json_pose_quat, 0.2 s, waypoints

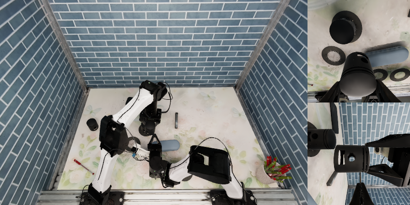R 263 56 139, 100 1 0, 0 3 100, 2. L 329 77 164, -6 4 -100, -14 -99 -3, 56. Camera -130 62 889, 64 0 -77, -1 -100 0
{"right": {"position": [0.263, 0.056, 0.139], "rotation": [0.504, 0.491, 0.510, 0.495], "gripper": 0.002}, "left": {"position": [0.329, 0.077, 0.164], "rotation": [0.017, -0.997, 0.069, 0.031], "gripper": 0.056}}

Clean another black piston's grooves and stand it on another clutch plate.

{"right": {"position": [0.261, 0.058, 0.139], "rotation": [0.498, 0.487, 0.513, 0.502], "gripper": 0.000}, "left": {"position": [0.339, 0.070, 0.162], "rotation": [0.009, -0.998, 0.056, 0.010], "gripper": 0.016}}
